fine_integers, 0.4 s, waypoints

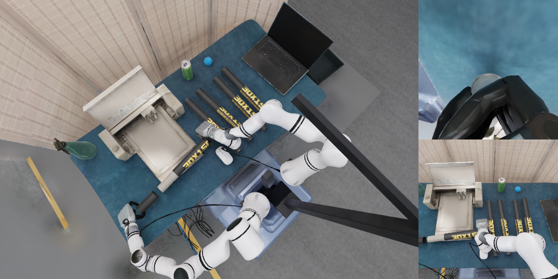R 379 59 66, -43 44 -79, 90 13 -42, 48, tips -27 92 121, -37 132 139, -36 83 85, -46 84 66, -63 80 59. L 325 547 62, -12 -52 -85, 97 11 -21, 47, tips 7 91 121, 21 130 144, 23 80 81, 36 84 68, 53 80 60. Camera 188 199 1258, 15 -13 -98, -65 -76 0
37855,5891,6581,-17276,-17772,-253,4800,-2668,9236,12086,-3736,13248,13852,-3638,8341,8475,-4625,8427,6598,-6297,8013,5875,32495,54710,6187,18083,21351,-7210,4702,699,9079,12114,2117,13030,14373,2267,8005,8098,3574,8375,6762,5286,8025,6042

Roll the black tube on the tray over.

38119,6429,6518,-16760,-15906,1815,2376,-2668,9235,12086,-3736,13280,13856,-3633,8341,8465,-4625,8427,6598,-6297,8013,5875,32484,54722,6176,18072,21362,-7229,2402,707,9050,12146,2118,13009,14370,2266,8005,8097,3574,8375,6762,5286,8025,6042
